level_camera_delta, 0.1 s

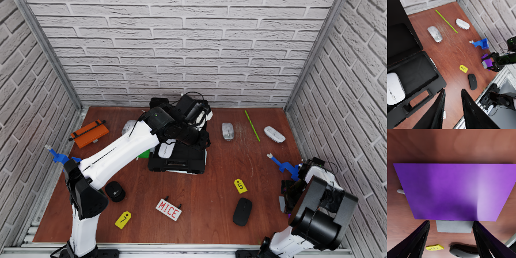R 383 853 325, -9 100 3, -10 2 -99, 75. L 45 622 447, 52 80 29, 76 -28 -58, 32. Camera 881, 1 77 63, 100 -2 0

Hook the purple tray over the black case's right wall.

R496510495498501502501 L500500500500500500499
